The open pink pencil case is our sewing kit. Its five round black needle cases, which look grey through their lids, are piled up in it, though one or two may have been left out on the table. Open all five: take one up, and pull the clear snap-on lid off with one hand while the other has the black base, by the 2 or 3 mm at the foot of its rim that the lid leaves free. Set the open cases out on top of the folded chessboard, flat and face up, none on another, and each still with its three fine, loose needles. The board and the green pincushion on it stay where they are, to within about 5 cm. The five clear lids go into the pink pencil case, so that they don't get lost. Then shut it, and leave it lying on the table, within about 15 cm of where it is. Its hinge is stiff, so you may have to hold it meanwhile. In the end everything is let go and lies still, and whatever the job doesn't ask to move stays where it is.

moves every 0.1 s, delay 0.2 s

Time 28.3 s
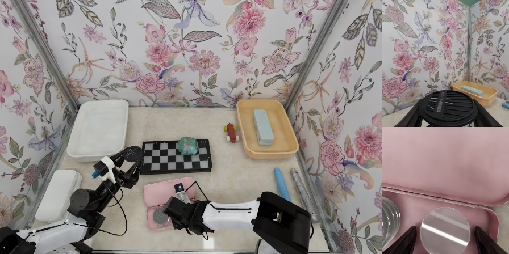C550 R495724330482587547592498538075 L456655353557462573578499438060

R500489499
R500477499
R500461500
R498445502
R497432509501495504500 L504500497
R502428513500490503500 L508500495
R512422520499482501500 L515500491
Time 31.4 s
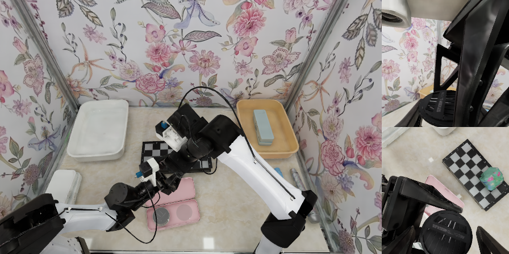C550 R489651345462588529560500580080 L494651345575463555559500419060

R501495500
R501496500
R501497500
R500498500
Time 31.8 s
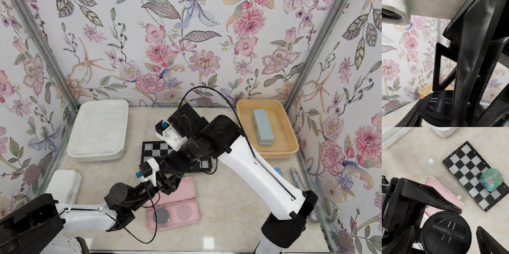C550 R489651345461587529560500580080 L494651345575463554559500419060

hold
hold
hold
hold
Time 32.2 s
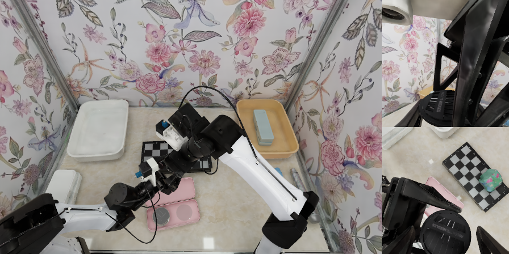C550 R489650345460587530559500580080 L493651345575462554559500419060

hold
hold
hold
L499500499
L499499499
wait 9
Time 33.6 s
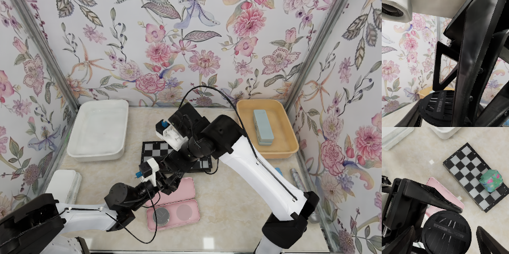C550 R489650344460587529559500581080 L493650344575462554559500419060

L500502500
hold
hold
hold
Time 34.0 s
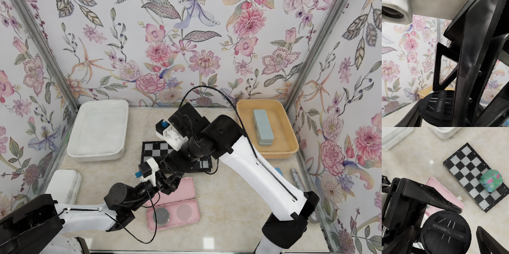C550 R489650344460587529559500581080 L493650344575463554559500419060

R500501500500500499469
R500501500500500499469
R500501500500500499483
R500501500500500499489
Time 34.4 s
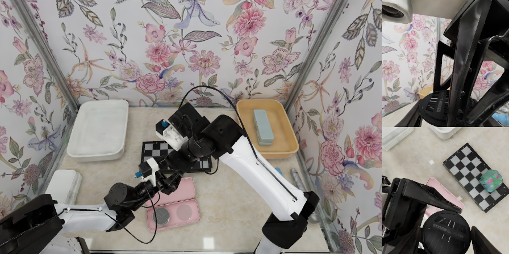C550 R489650345460587530559500580060 L493650344575463554559500419060

R500501500500500499489
R500501500500500499489
hold
hold
R501502501
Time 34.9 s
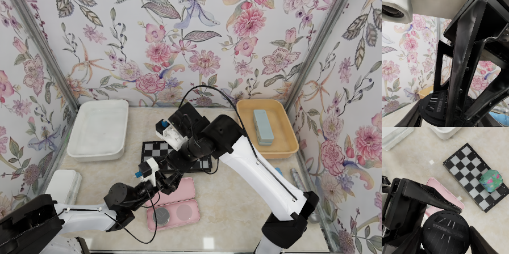C550 R489650345460587529559500580060 L493650344575462554559500419060

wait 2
L500501500500500500523
L500501500500500500523
L500501500500500500514
hold
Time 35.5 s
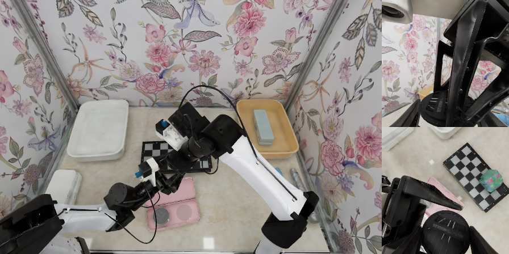C550 R489650344460587529559500580060 L493650344575462554559500419082

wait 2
R500497501 L499507500
R501493501 L499514500
R508491506 L489516495
R516491511 L479513490
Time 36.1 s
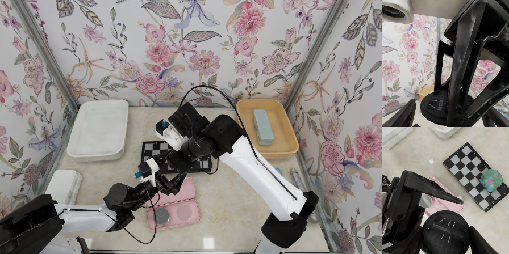C550 R489649345460587529559500580060 L493653344575463555559500419082

R532507524 L452502493
R541521533 L432491499502500496500
R538542538500504501490 L431487512503498496500
R527549541503509504490 L448494516501499499500
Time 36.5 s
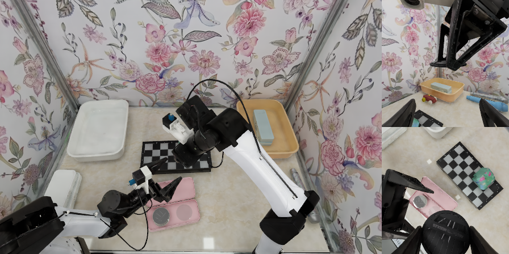C550 R501655354466590528564500577060 L475655344572462558563500422082

R514553545506518506490 L472505515498498502500
R507552553509526507490 L482509512496496502500
R507551561511534506490 L484506508497493501500
R510552567511539506490 L481503511498489501500
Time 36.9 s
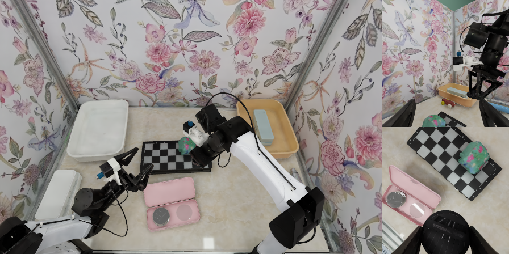C550 R509678364474592531577501564060 L463654349568461562568500426082

R509553563510539505490 L478503513498487501500
R510554556508538504490 L478504515498485501500
R507546541508527503490 L484505513498488502500
R505538532508517504490 L490506510498492502500
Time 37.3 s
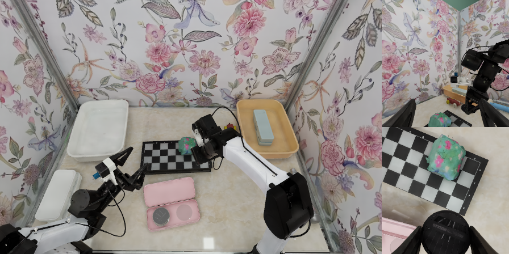C550 R513696378485590540593499537060 L459653350562460568573499432082

R503532522507509503490 L493505507498495502500
R502530516506506503490 L495504506499496502500
R500524512505504502490 L496503505499497501500
R499519510504503502490 L496503505499497501500
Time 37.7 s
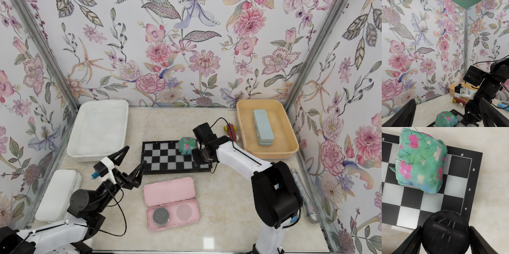C550 R514711383490589545597499525060 L457654352559461571576499436082

R499514509504502502490 L497503504499497501500
R500512508504502502490 L498503503
R501510506503502501490 L499502502
R502506505
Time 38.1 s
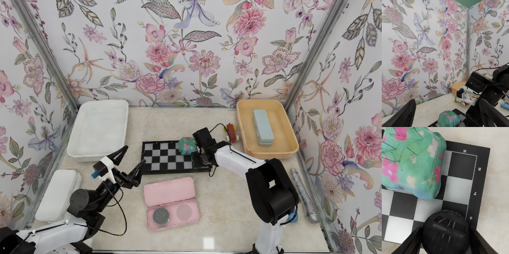C550 R513715384489588547597499524060 L456655353558462572578499438082

R502503505
R503503504
R503503503
R503504502
